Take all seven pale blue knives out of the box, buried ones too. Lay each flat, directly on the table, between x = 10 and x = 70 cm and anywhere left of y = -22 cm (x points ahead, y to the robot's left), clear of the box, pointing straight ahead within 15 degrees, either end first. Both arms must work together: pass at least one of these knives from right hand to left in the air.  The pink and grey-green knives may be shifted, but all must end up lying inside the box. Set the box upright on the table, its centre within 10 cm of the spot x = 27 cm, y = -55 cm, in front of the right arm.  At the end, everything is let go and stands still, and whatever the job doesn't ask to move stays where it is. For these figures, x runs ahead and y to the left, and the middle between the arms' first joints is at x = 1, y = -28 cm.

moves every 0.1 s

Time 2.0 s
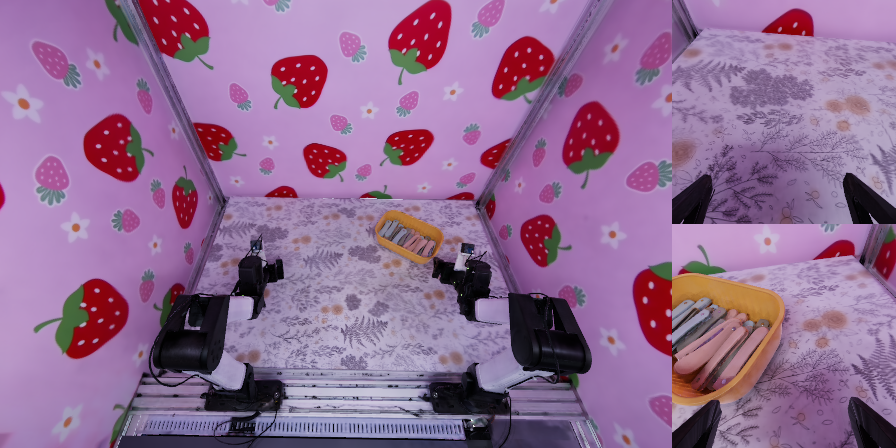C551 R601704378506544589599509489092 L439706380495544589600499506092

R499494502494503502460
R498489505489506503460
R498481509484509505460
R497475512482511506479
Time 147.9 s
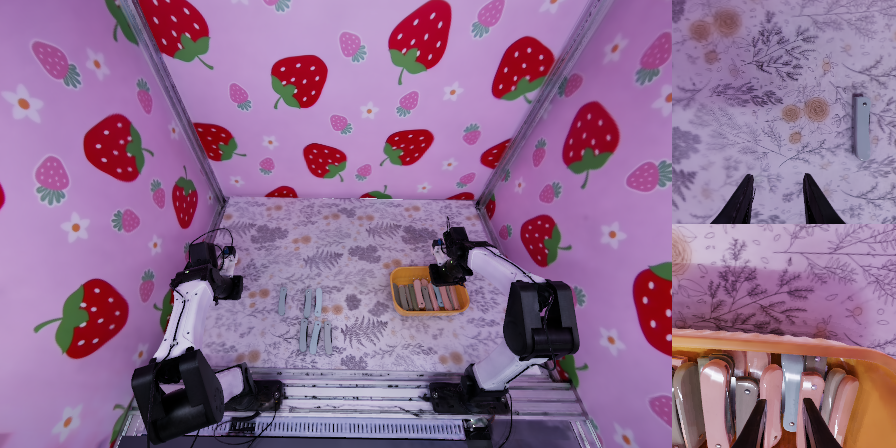C551 R588711361499598521600499510025 L424696345503592540600498497034

R504495480496501499500
R504492483
R504491483
R503492485
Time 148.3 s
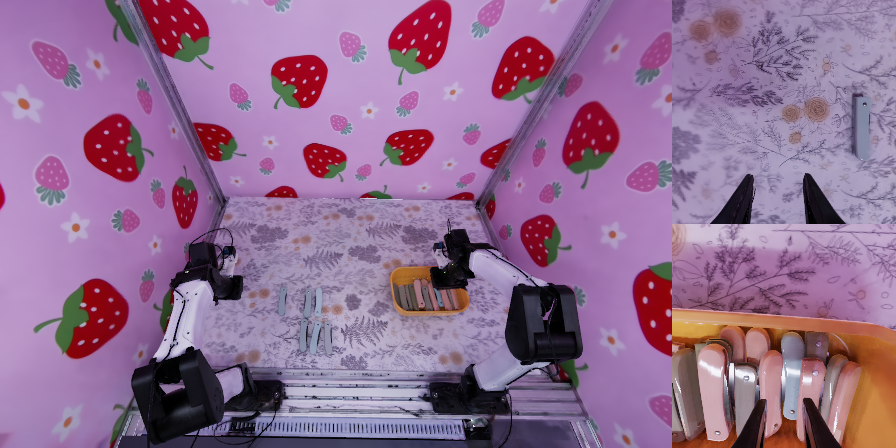C551 R588710358499598519600499509025 L424696345503592540600498497034

R503493488
R503494491
R503495492
R503495492
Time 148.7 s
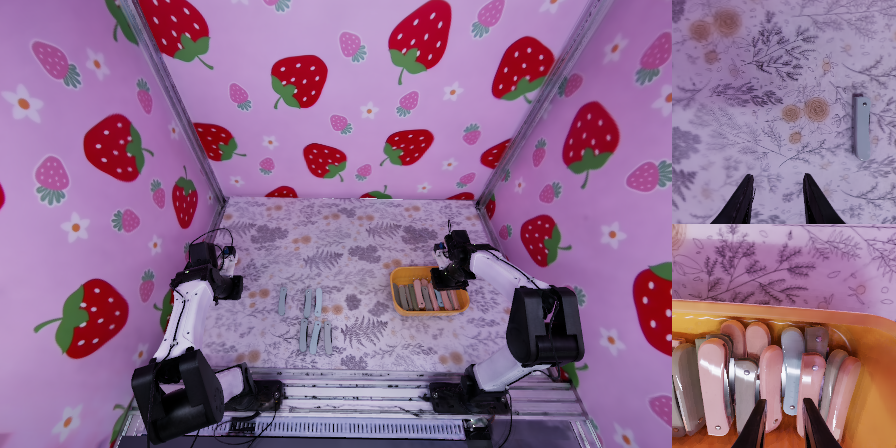C551 R588710357499598519600499509025 L424696345503592540600498497034

R503495492
R502495493
R502497496
R501499498
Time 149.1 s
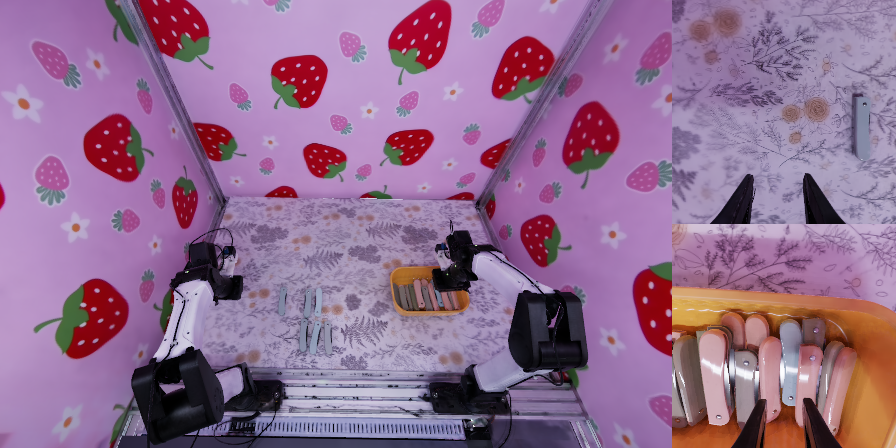C551 R588708356499598519600499509025 L424696345503592540600498497034

hold
hold
hold
hold
R509508497500502500500
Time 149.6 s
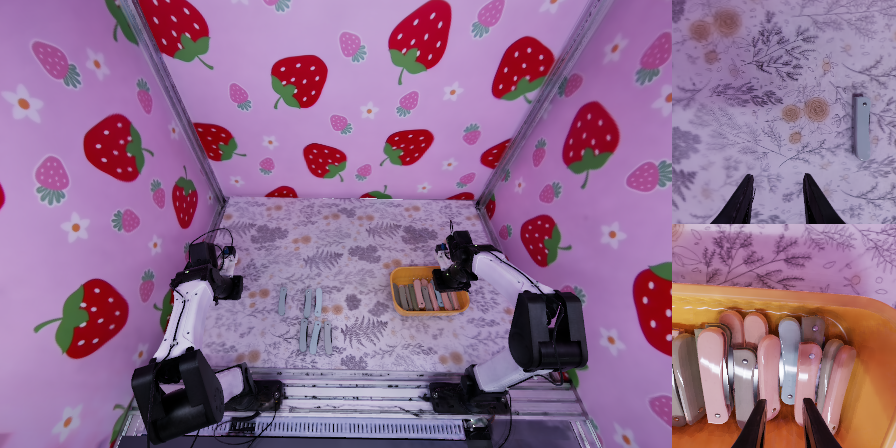C551 R589708355500598518600499509025 L424696345503592540600498497034

R518515494500504500500
R517521494500504500500
R510520501
R502517508504499500500
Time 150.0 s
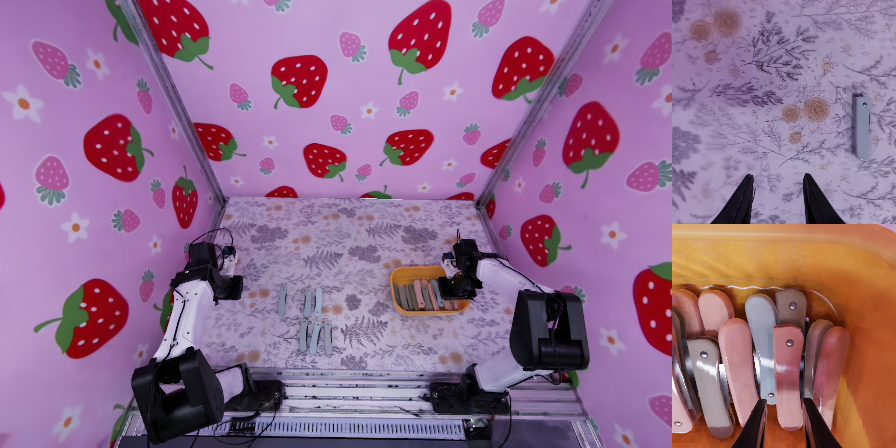C551 R594715351501599515600499503025 L424696345503592540600498497034

R500518510504499500500
R499515509503498500500
R499511507
R499507506
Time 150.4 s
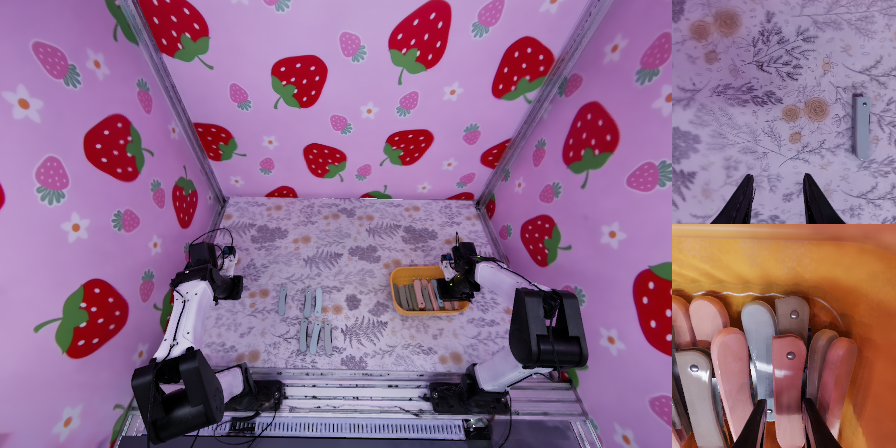C551 R594717352501598517600498504025 L424696345503592540600498497034

R499505506
R499505504
R499505503
R499505502500499500475
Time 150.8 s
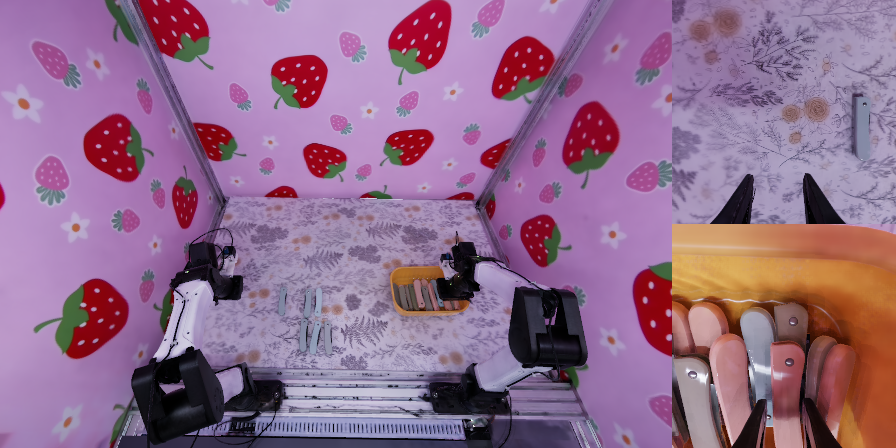C551 R594718353502598518600498505022 L424696345503592540600498497034

R499504501500500500475
R499503501500500501481
R499502501500500501481
R499502501500500501481
R499502501
R499502501
R498494501
R498487501
R495477501
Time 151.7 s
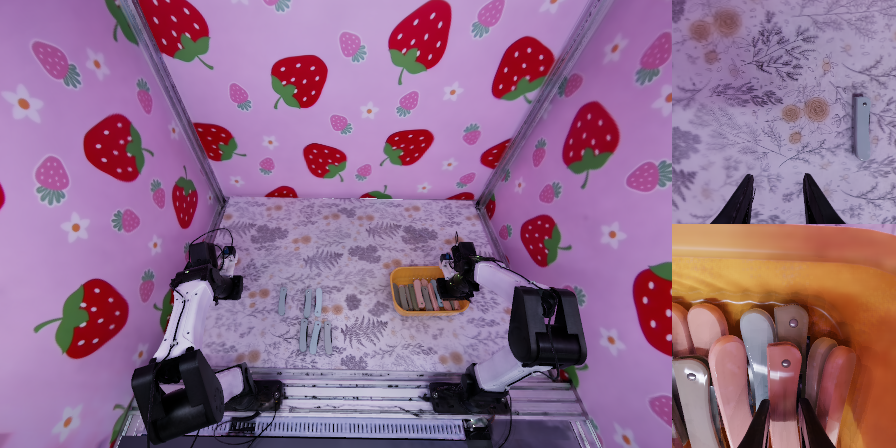C551 R594718353501598518600498505020 L424696345503592540600498497034

R493467501
R494468502
R495474501
R496481498
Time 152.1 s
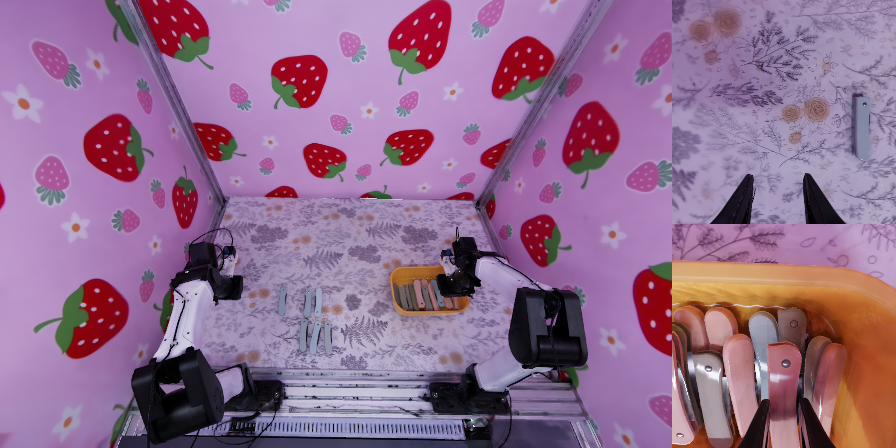C551 R594714354501599517600498505020 L424696345503592540600498497034

R496483498
R497483501
R497483502
R497484503
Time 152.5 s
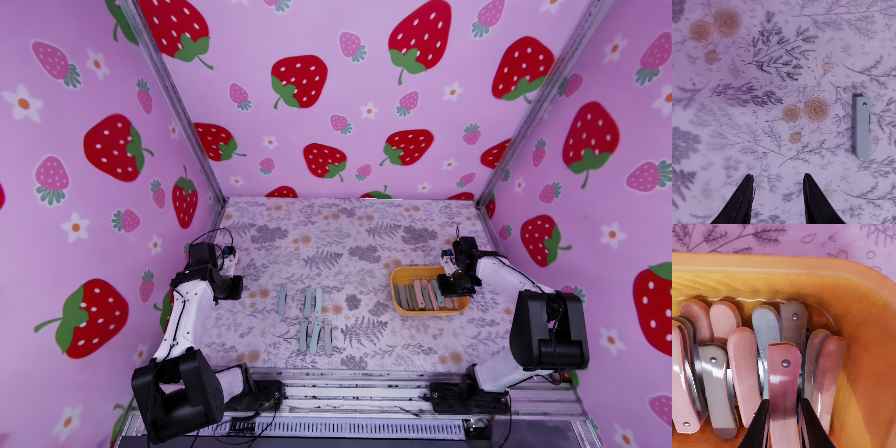C551 R593712353501598517600498505020 L424696345503592540600498497034

R498489503
R499496500
hold
hold
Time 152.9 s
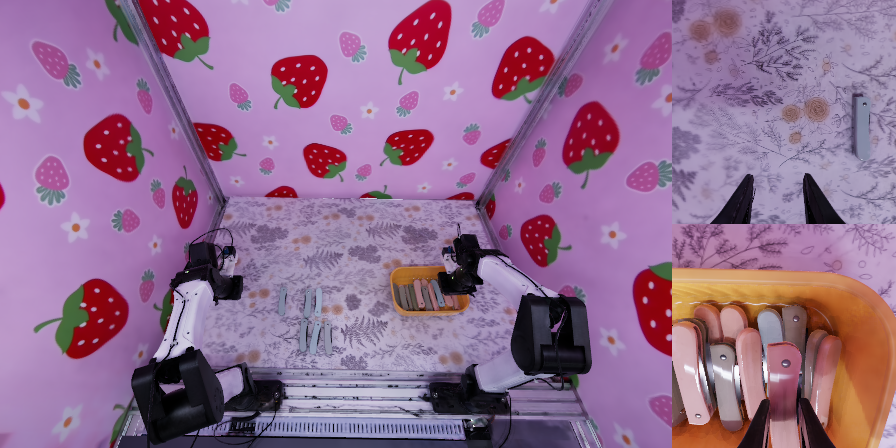C551 R593710353501598519600498504020 L424696345503592540600498497034

hold
hold
R489502499
R478503498500501499490
R469506497500502499490
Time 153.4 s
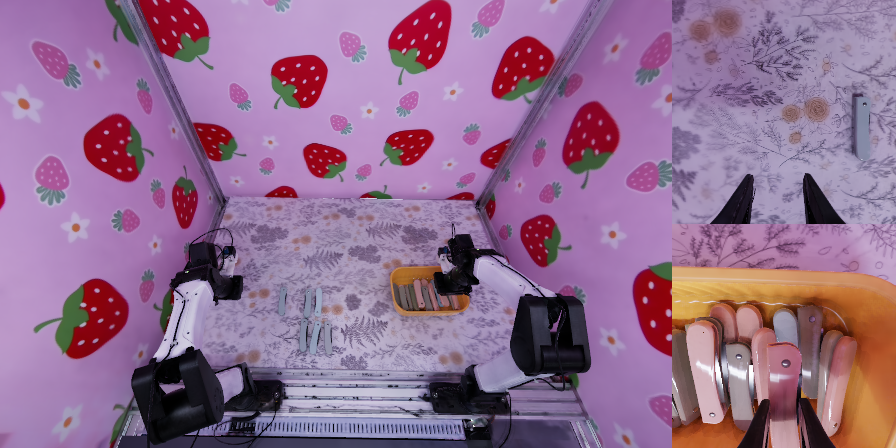C551 R588710353500598518600499506020 L424696345503592540600498497034

R467509496500504499490
R480516496499506499490
R492524497499506498490
R502523498499505498490
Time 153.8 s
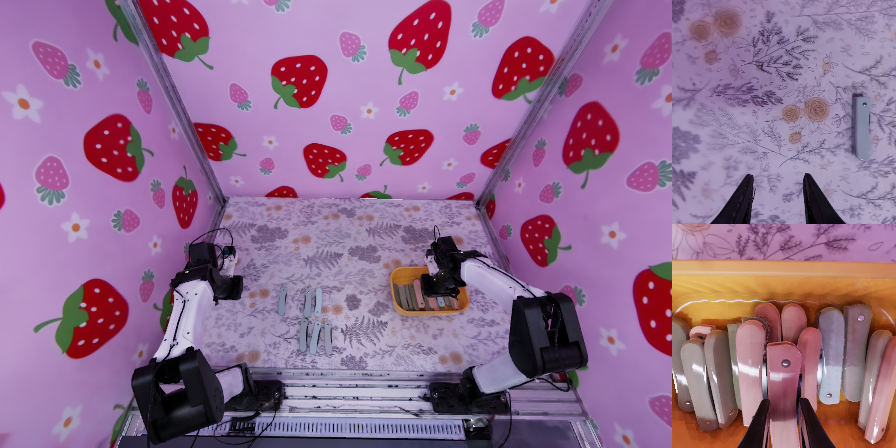C551 R580712352499598519600500504020 L424696345503592540600498497034

R505519499499503497490
R504512500499502497490
R504510501
R504510499499501497514
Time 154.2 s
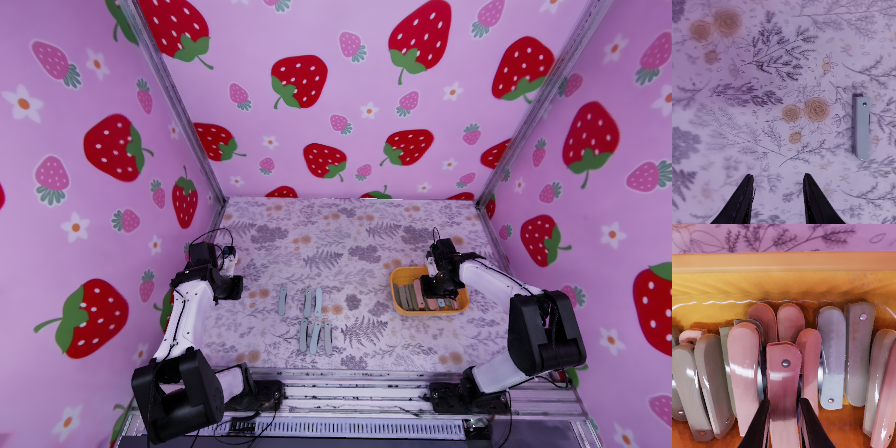C551 R580713353500598519600500502020 L424696345503592540600498497034

R503510499499500498507
R503508498499500498506
R502506498
R501503499
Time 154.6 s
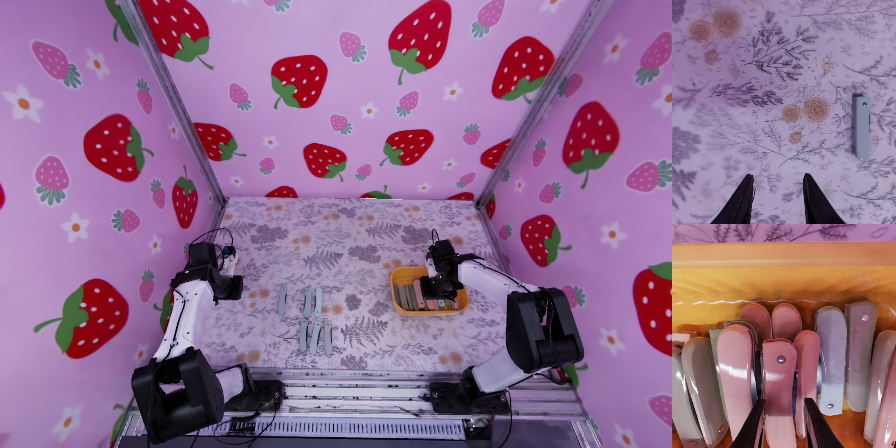C551 R581715352501598519600498501027 L424696345503592540600498497034

hold
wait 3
R500490499
R500479499
R500473500
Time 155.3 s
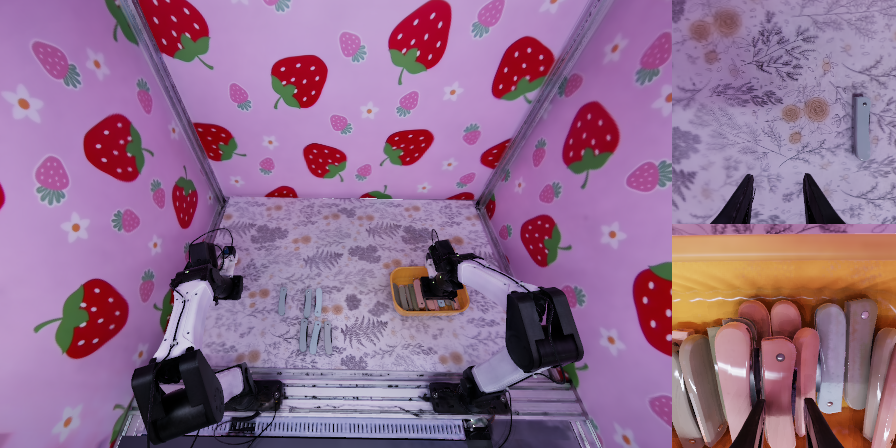C551 R581715352502599517600498502027 L424696345503592540600498497034

R500468502
R508474506502498504500
R514482506501496506500
R518488506501495508500
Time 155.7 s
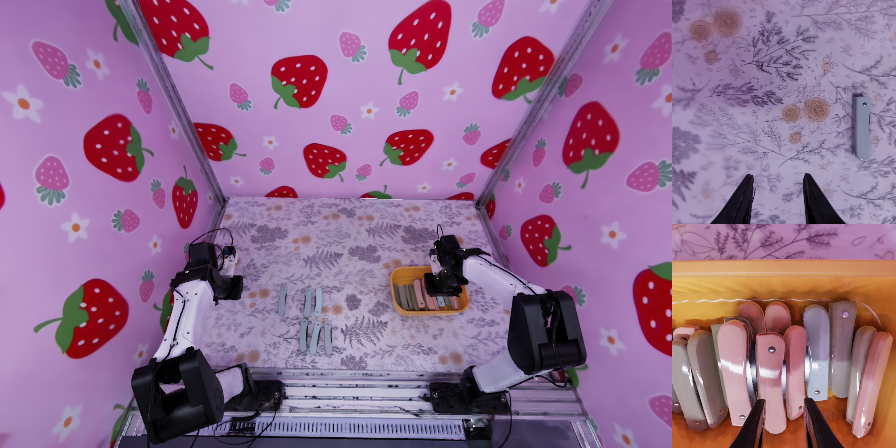C551 R584711353500599516600499502027 L424696345503592540600498497034

R512489506502495507500
R506490507502494507488
R504490508502494507488
R505491508502495507494
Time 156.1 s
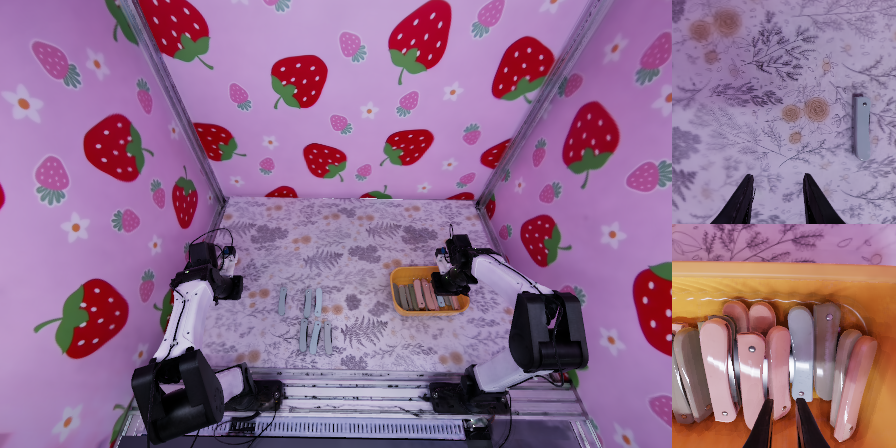C551 R587710353495599516600504505015 L424696345503592540600498497034

R507492508502496507500
R505494507501495506500
R505494508501495506500
R505493508502495506500
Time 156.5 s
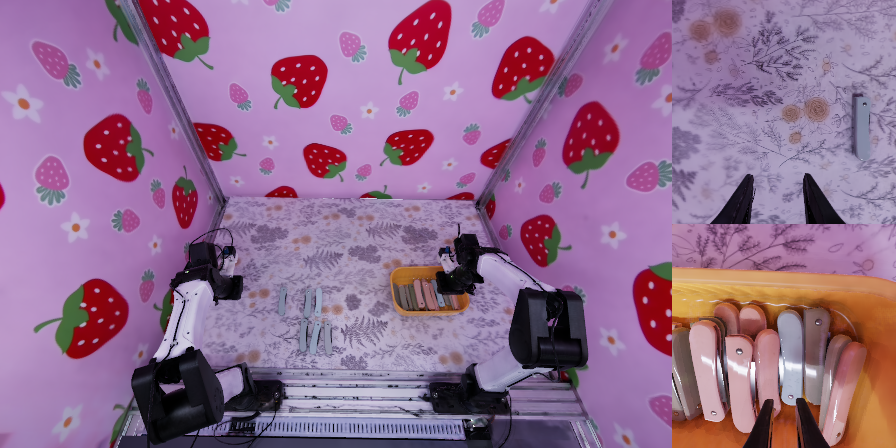C551 R590711354491598516599508508015 L424696345503592540600498497034

R503492507502497505500
R500492505502497505500
R498492505502498504500
R498492505502498503500
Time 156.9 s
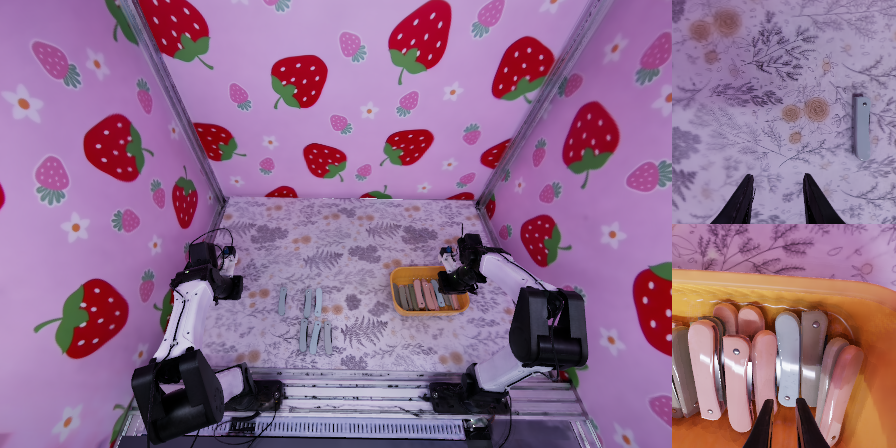C551 R591711354489598516599510510015 L424696345503592540600498497034

R499492505501499503500
R499492505501499503500
R499493505
R499496502
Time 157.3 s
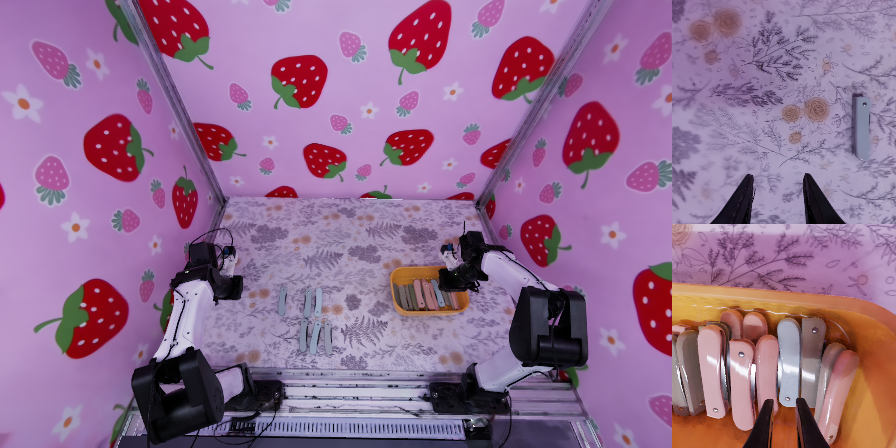C551 R591709356487598517599511510015 L424696345503592540600498497034

hold
hold
hold
hold
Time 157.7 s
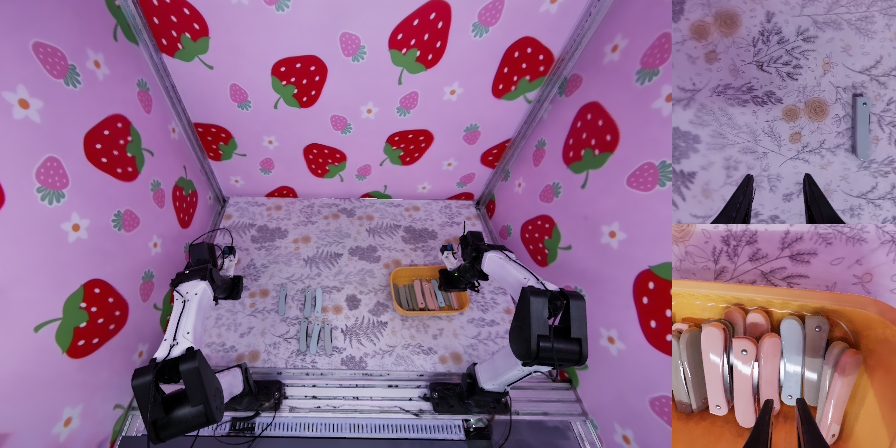C551 R590709355486598517599512511015 L424696345503592540600498497034

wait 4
R501510495500500502500
R501518491500500504500
R500520489500500504500
R498522490499499504500
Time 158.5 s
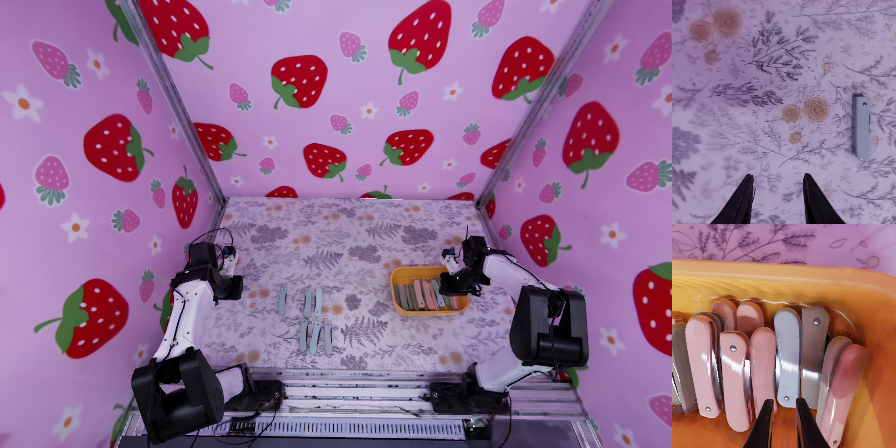C551 R591713353483597515598515509015 L424696345503592540600498497034

R497519495501498503500
R498515498
R498516498
R498516498
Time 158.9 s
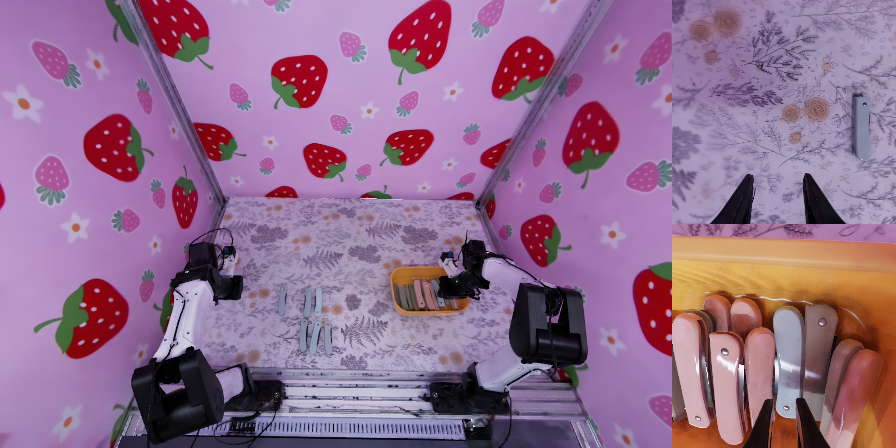C551 R591716353482597516598517511015 L424696345503592540600498497034

R498515498
R498512496
R498508497
R498506497
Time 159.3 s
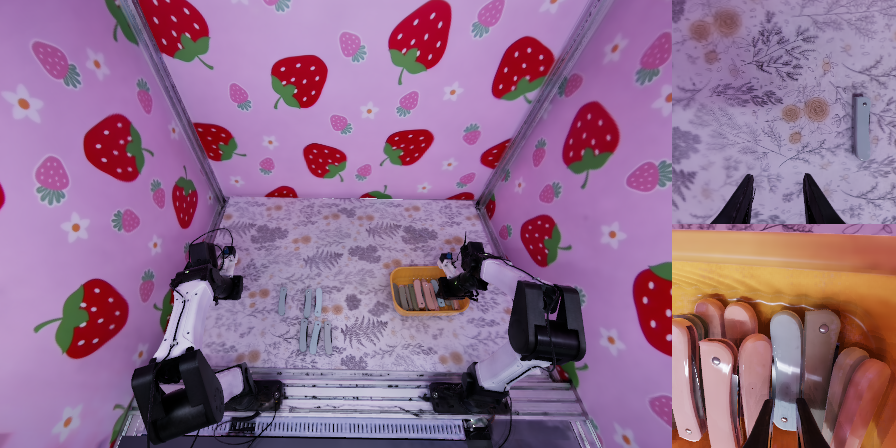C551 R591718353482597517598517511015 L424696345503592540600498497034

R498506495
R499506494499500501506
R501506494499500501506
R503505495
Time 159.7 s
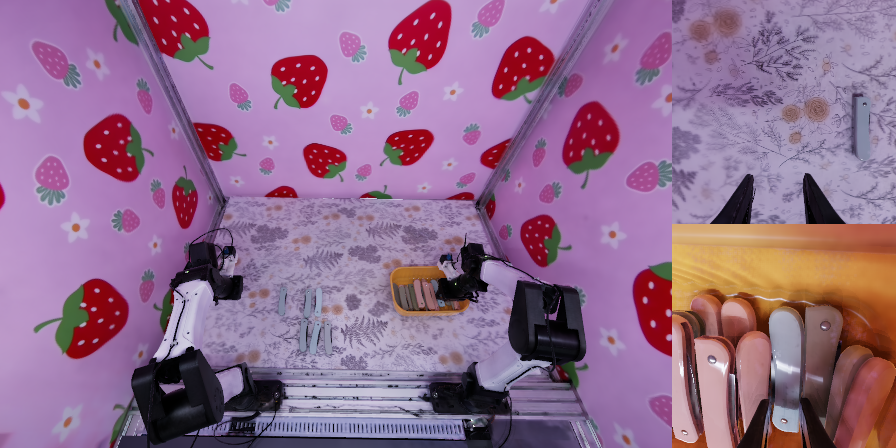C551 R591719352481597516598517511020 L424696345503592540600498497034

R504503498
R502502499
R500502499
R499504499500499497500
